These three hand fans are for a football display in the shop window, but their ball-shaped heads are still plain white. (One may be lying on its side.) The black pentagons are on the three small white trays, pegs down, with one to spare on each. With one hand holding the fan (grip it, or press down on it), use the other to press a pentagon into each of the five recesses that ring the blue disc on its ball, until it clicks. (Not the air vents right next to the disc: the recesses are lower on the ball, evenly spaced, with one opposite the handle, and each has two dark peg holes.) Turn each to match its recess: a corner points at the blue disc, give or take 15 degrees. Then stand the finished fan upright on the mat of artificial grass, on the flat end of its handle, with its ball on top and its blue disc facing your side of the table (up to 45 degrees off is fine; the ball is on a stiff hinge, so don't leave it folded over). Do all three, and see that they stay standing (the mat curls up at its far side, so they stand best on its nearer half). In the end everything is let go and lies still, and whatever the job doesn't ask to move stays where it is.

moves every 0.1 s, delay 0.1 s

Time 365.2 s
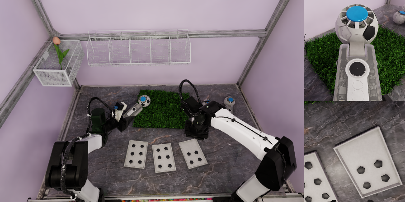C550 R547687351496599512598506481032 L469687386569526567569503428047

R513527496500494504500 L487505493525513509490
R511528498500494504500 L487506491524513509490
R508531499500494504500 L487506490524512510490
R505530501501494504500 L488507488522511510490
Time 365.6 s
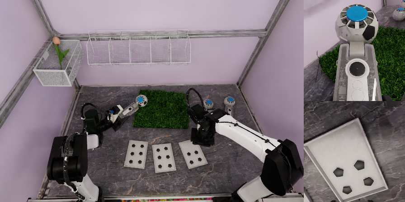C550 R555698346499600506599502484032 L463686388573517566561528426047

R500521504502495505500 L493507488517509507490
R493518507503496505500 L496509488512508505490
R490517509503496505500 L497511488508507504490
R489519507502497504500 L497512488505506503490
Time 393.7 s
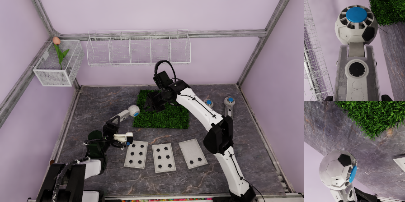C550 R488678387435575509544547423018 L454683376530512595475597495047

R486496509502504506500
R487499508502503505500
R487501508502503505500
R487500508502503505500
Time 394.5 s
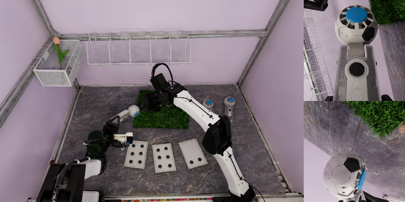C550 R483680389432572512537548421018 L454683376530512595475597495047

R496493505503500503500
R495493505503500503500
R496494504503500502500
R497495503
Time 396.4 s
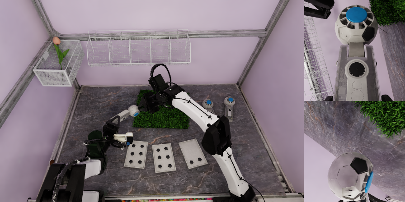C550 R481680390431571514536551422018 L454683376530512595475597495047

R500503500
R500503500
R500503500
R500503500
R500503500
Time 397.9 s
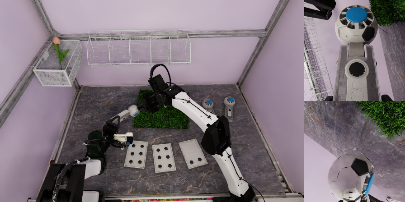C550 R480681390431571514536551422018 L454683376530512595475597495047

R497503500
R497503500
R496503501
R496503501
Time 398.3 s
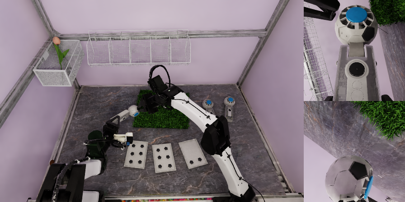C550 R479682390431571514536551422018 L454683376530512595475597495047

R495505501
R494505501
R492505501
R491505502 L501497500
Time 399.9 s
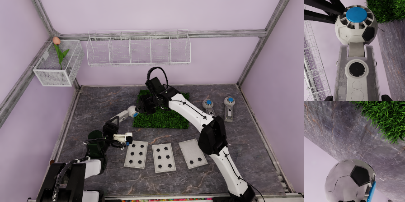C550 R477685391430570514536551422018 L453684376528514595475597493047

R508494497 L503495499
R508494498 L503495499
R507494498 L502495500
R505495498 L500496500
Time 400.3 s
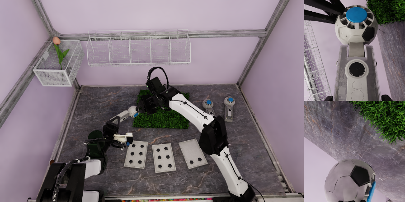C550 R478685391431571514536551422018 L453684376529514595475597494047

R503496498 L500497500
R502498498 L499498500
hold
L498499500
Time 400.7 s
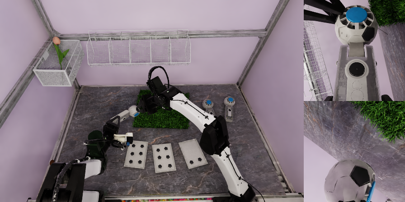C550 R478684390431571514536551422018 L454683376530513594475597495047

L498500500
L498500500
L498500500
hold
L498500500
L498501501
L498502500
L498502500
R501501499499501500527 L498501501
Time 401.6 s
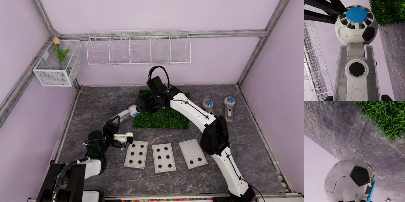C550 R478683390430570514536552422018 L454683376531512594475597496047

R502500499499501500527 L498502500
R506495500500501500516 L499502500
R509487501 L500503500
R515480499 L500503500
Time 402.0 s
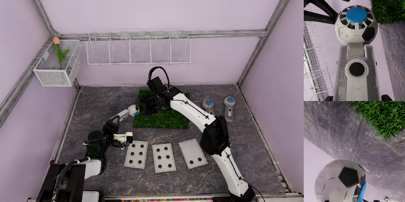C550 R479684389431571512537549421043 L453683376530512595476597496047

R520473498 L499503500
R528468495502499499500 L498505501
R534465492502497497500 L495508501497497501490
R532466490502496497500 L495511501495497501490
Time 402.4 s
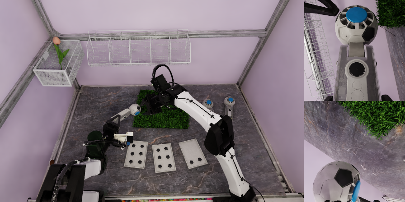C550 R486680387433574511538547420043 L455680376532508594477597500047

R533472485503494496500 L496512501495497501490
R533476480503493496500 L497512500495498501490
R534481477504492496500 L498511500496499501490
R535489476503493496500 L500509500496500501490
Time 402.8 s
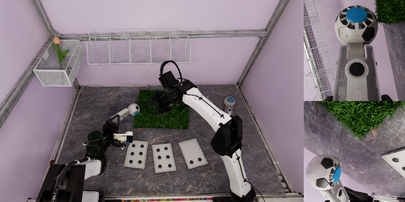C550 R497676382439579507545542421043 L454681376530509595476597498047

R535495477503493496500 L501507500
R533498479504493495500 L501505500
R532499481504493495488 L500502500
R532501481505493495488
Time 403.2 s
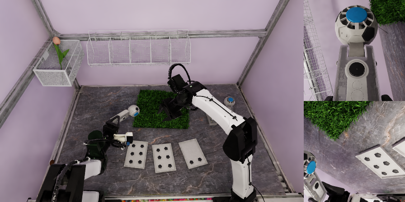C550 R510677373445583501553536423041 L453683376529513595476597494047

R532502481505493495494
R533505481505493494500 L504501501500499499490
R532505482505493494500 L506502501499498497490
R531507482505493494500 L508504502498497496490
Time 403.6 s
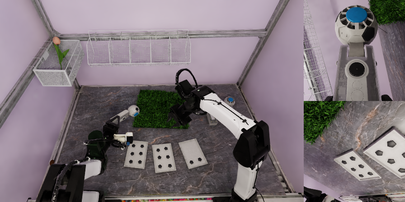C550 R522681364452588496561530427032 L454684376529513595476597494047

R531509482505494494500 L508504502497496495490
R531511482505494494500 L507504503497494494490
R530511483504494494500 L506503503497493493490
R530512484505493494500 L506505503496492493490
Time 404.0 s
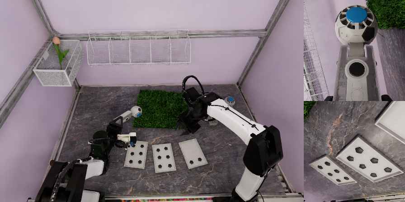C550 R531686356459591492567525430032 L458685376527515595478597491047

R530514484505493494500 L506505503496492492490
R529516484504493494500 L506506502496492492490
R528517486505494493500 L506507501496491492490
R528519487505494493500 L506507500496490492490
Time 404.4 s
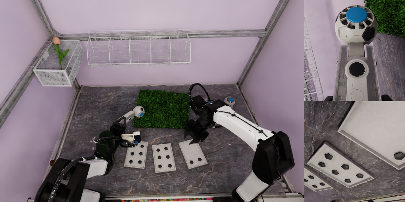C550 R541692347466593488573518434032 L461687376524517596484598486047

R527520488505494493500 L506506500497490492490
R526522490505494494500 L505505500497490492490
R524524492506493494500 L504505499497490492490
R522524493506494494500 L504504499498490493490
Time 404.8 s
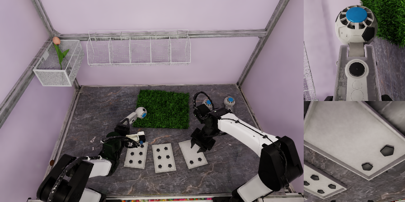C550 R552701339476596485579510439032 L465689375518520596490598482047

R514516500506495496500 L502503500498492494490
R508515506507496497500 L502504498498491494490
R504515509507497498500 L503504496499491494490
R503517507506497498500 L505504495499491494490
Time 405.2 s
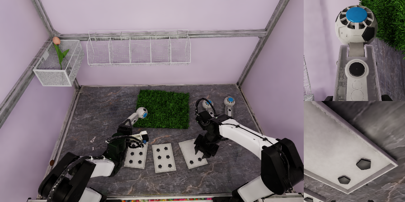C550 R556707336481597484582506443032 L468690374513521597495598479047

R502515507505498499500 L503504496499492494490
R500513509505498499500 L500501498500492494490
R500512509504499499500 L499500499500493495490
R500512508504499499500 L501501498500494496490
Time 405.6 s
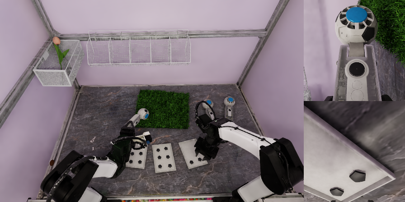C550 R557710335483597485583506444032 L470692373509522597499598478047

R500513506503499498500 L501501498500494496490
R500513505502499498500 L502503498499494496490
R500512506 L501503498499495496490
R499509506 L499502499500496497490
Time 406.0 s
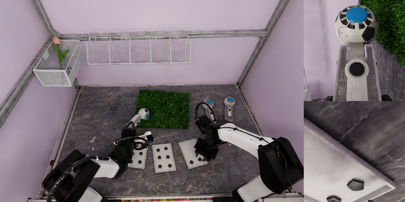C550 R558713336484598486583506445032 L471692372506522597502598478047

R499507506 L498502500500497498490
R499505506 L498502500500497498490
R499505506 L498501500500498498490
R499505505
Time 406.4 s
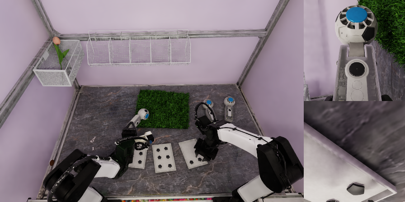C550 R558714336484598487583506445032 L471692372504522597502597478047

R499505505
R499504504
R499502503
hold
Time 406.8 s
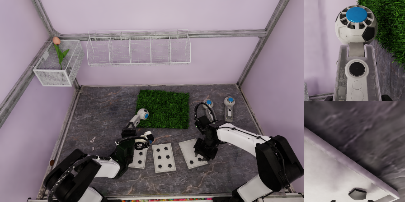C550 R558715337485598488583506445032 L470692372503522597504597478047

hold
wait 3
R503504498498500499500
R506508497496500498500
R506512496494500497500
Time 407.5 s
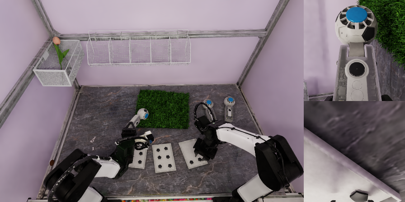C550 R558716337486598487584505445032 L471692372503522598504597478047

R505512495494500497500
R504510495495500498500
R505511494495500498500
R505511494495500498500
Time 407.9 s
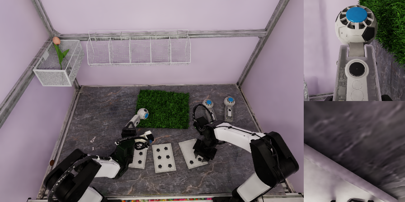C550 R558718336487598483584502446032 L471692372503522598505597478047

R505511494495500498500
R504510495496500498492
R504508495497500499492
R503508496498500499491
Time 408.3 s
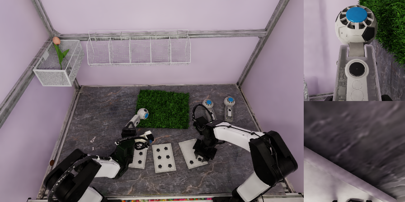C550 R559718336488598482584500446025 L471692372503522598505597478047

R503507496498500500495
R502507497498500500494
R503507497
R502507497499500500492
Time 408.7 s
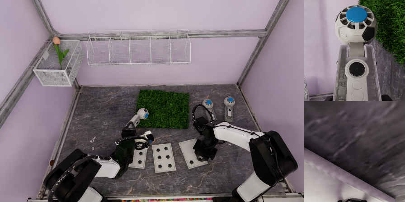C550 R559718336488598482584500446019 L471692372503522598505597478046

R502507497499501500493
R502507497499501500494
R503507497498501500494
R503507497498501500504
R502502499
R501497500499501500500
R500486501501501501500
R499474501502501501500
R486457507507503502500
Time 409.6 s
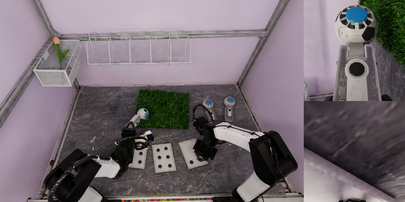C550 R559717335489598481584499446018 L471692372503522598505597478046

R474442514512506503500
R461439519515508503500
R455443519515510503500
R460456518512511502500
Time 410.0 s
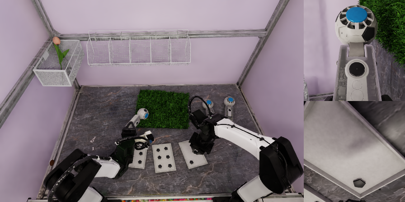C550 R549703341485599494583510446018 L471692372503522598505597478046

R465465517510512502500
R469472518509512501500
R480482514506510500500
R478482515507509500500
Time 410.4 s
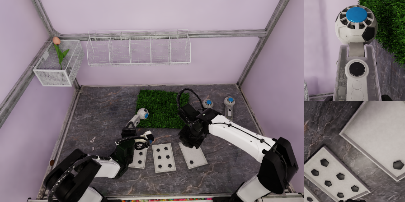C550 R534692346482598507579519442018 L471692372503522598505597478046

R475480518508509501500
R467476521510508502500
R474480517509507502500
R475481518509507502500
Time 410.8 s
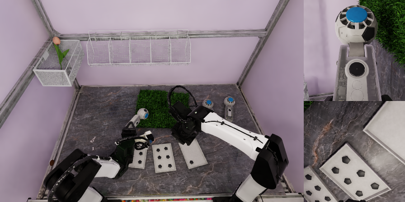C550 R526687349482597515576523440018 L471692372503522598504598478046

R473481521510508502500
R465478525511508503500
R473482520509507503500
R474483520509507503500
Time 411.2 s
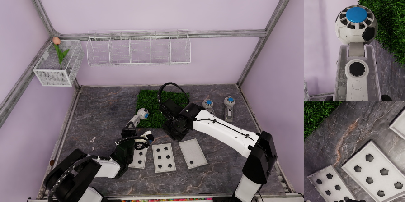C550 R517684354481596522573529438018 L471692372503522598504598478046

R472483522510508502500
R464480526512508503500
R473484520510506502500
R476486520509507502500
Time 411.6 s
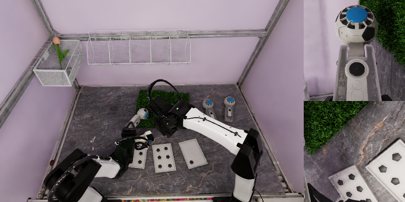C550 R506680359480593531570535438018 L471692372503522598504598478046

R474485524510508502500
R466484528512508503500
R475488521510506502500
R477493521509506501500
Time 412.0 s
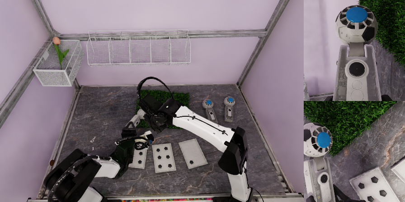C550 R495678365480589541566543439018 L471692372503522598504598478046

R476494526510507502500
R470494531511508503500
R478497524509506502500
R487503521507505501500
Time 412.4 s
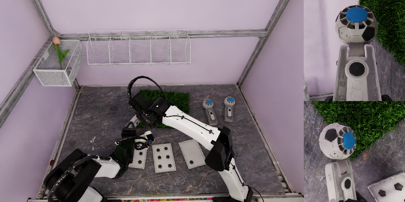C550 R487678372480586548563548440018 L471692372503522598504598478046

R496506518506505501500
R496505521506505502500
R495505521506504503500
R496507520505504502500
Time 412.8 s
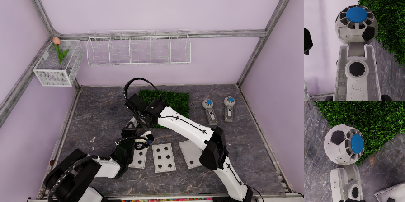C550 R484682375482584551563550440018 L471692372503522598504598478046

R496507518505503502500
R498506517505503502500
R499505517505503502500
R499504517504503501500
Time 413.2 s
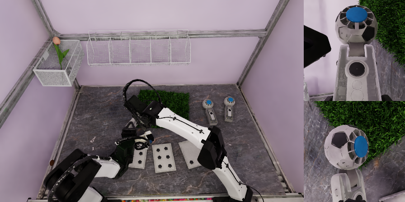C550 R483684377482583553562551440018 L471692372503522598504598478046

R499503518504503501500
R499502516504503501500
R499497514504503502500
R499492512505502503500
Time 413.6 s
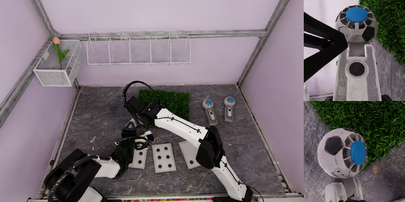C550 R483688378483583553562550440018 L471692372503522598504598478046

R499491512504502503500
R500492511504502503500
R501492510504502502500
R501493509503502502500
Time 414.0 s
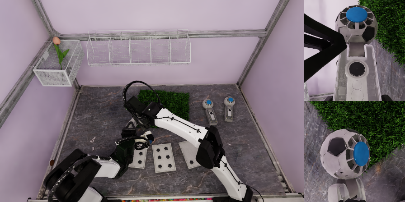C550 R482687380483582554561552440018 L471692372503522598504598478046

R501494506
R500495503
R498496501
R498497500
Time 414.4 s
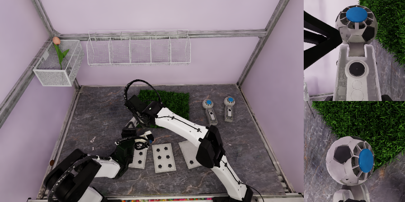C550 R483687381483581556560554440018 L471692372503522598504598478046

R499499500
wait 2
R500503501
R500505503
R500506504
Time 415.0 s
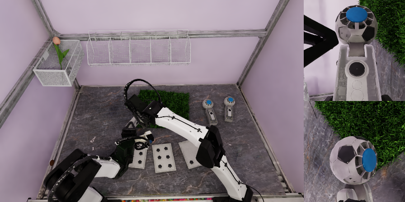C550 R482686382482581557559555441018 L471692372503522598504598478046

R501508505
R502511506
R501513506
R501513504
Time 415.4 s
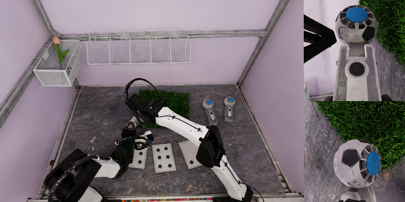C550 R483685384482580558558556441018 L471692372503522598504597478046

R501513501
R500511499
R500510499
R500510498
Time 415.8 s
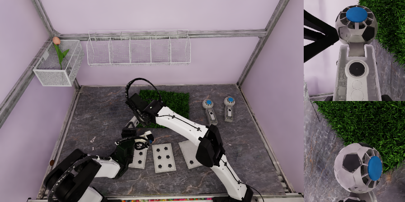C550 R483686384482580558558556441018 L471692372503522598504597478046

R500510498498498498500
R501510498
R501509498
R500506499
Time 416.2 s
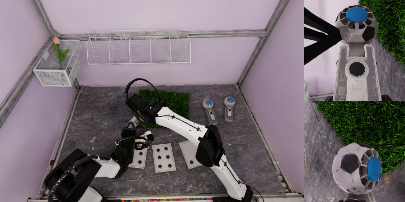C550 R483688384483580557559555441018 L471692372503522598504597478046

R500502499
hold
hold
hold
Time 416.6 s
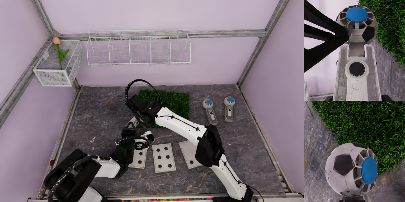C550 R483689384482581556560554441018 L471692372503522598504597478046

R500498500
R500498500
R500498500
hold
R500498500
hold
R501500502
R501502503
R501503505
R500504505
R500507506
R500509507
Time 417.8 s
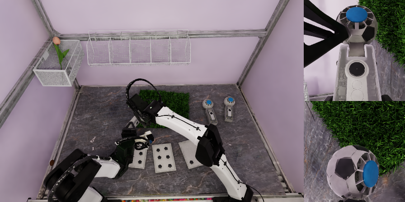C550 R483689385482581556560554441018 L471692372504522598504597478046

R500511509
R501513512
R501512510
R501511510
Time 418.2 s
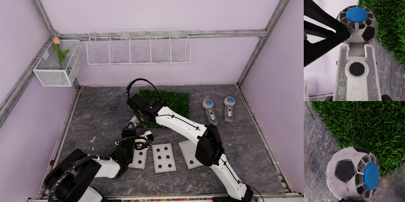C550 R483690385481581555560554441018 L470692372503522597504597478046

R502510510
R502509509
R502509509
R501504505
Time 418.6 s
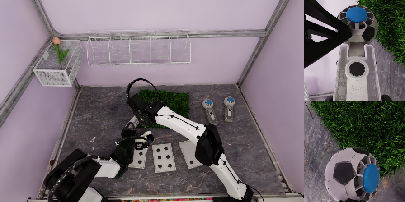C550 R483691386481581555560554441018 L470693372503522597504597478047

R499500499 L501498500
R498498498
R498496498 L501498500
R498497498
R498496498 L501498500
R498496498
